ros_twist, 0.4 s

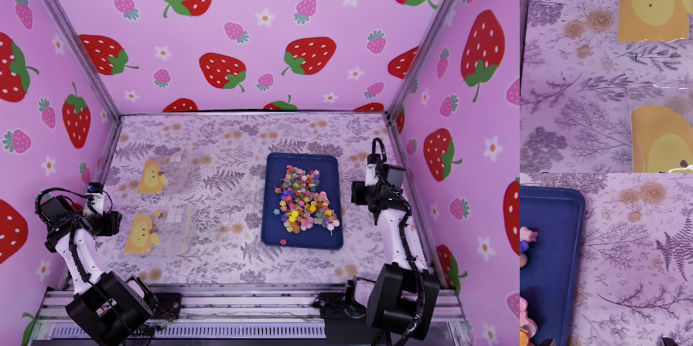R 326 -358 133, 69 1 -72, 1 -100 0, 60. L 232 427 125, 63 2 -78, -2 -100 -5, 60. Camera -169 -45 979, 55 1 -84, 0 -100 -1

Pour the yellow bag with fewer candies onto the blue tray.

right_twist: {linear: {x: 0.000, y: 0.000, z: 0.000}, angular: {x: 0.00, y: 0.00, z: -0.01}}
right_gripper: {position: 0.060}
left_twist: {linear: {x: 0.000, y: 0.006, z: 0.006}, angular: {x: 0.00, y: -0.01, z: 0.00}}
left_gripper: {position: 0.060}
